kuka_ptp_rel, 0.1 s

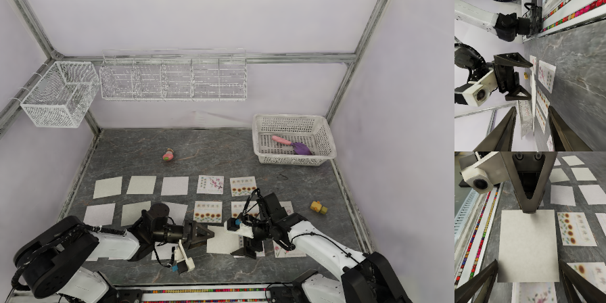R joints 27 68 30 -24 -42 -52, 164 -92 80, 0 76 -65, 100 0 -1, 88. L joints -40 89 20 45 48 108, 167 -5 94, -2 -96 -27, -1 27 -96, 48. Camera -109 -56 883, 63 -2 -78, -2 -100 1

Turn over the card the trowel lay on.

R: PTP_REL {A1 0.04, A2 -0.05, A3 0.01, A4 0.00, A5 0.02, A6 0.04}
R: GRIP(85.4)
L: GRIP(47.3)
